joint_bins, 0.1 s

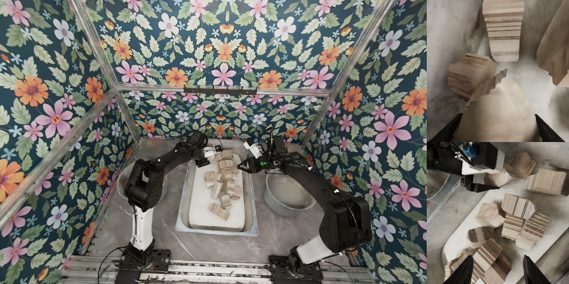R joints 16 90 74 -35 -37 -4, 356 -97 217, 28 72 -64, 63 -64 -44, 51. L joints -22 115 89 -28 5 50, 471 91 122, 49 -30 -82, -86 -31 -40, 70. Camera -118 34 865, 69 2 -72, 4 -100 1

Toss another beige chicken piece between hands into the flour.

128 128 128 128 128 128 144 128 128 128 128 128 128 190
